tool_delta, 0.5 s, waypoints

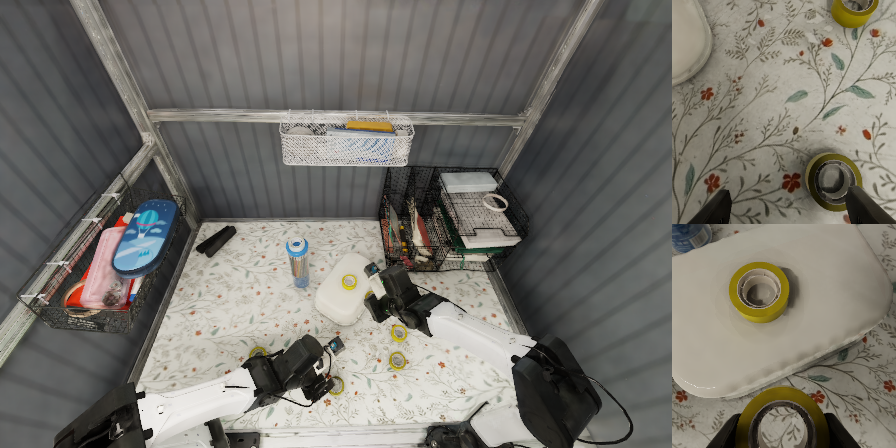R 126 766 392, -32 79 53, 84 -2 54, 48. L -12 808 215, 52 79 32, 52 0 -85, 71. Camera 871, 1 74 67, 100 -2 0

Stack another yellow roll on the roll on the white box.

R539490514503504498454 L484526491495505506501
